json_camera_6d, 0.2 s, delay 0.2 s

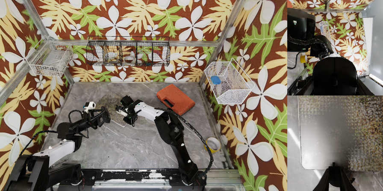R -104 176 957, -26 48 84, 47 -69 55, 17. L -199 95 702, 90 -44 7, -19 -53 -83, 57. Camera 882, 1 -63 -78
{"right": {"position": [-0.104, 0.176, 0.957], "rotation": [-0.840, -0.541, 0.047, 0.474, -0.689, 0.547], "gripper": 0.017}, "left": {"position": [-0.199, 0.095, 0.702], "rotation": [-0.396, -0.727, 0.561, -0.194, -0.530, -0.825], "gripper": 0.057}}

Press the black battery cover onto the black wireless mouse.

{"right": {"position": [-0.106, 0.176, 0.959], "rotation": [-0.840, -0.540, 0.051, 0.475, -0.685, 0.552], "gripper": 0.068}, "left": {"position": [-0.199, 0.095, 0.702], "rotation": [-0.395, -0.727, 0.562, -0.194, -0.531, -0.825], "gripper": 0.030}}
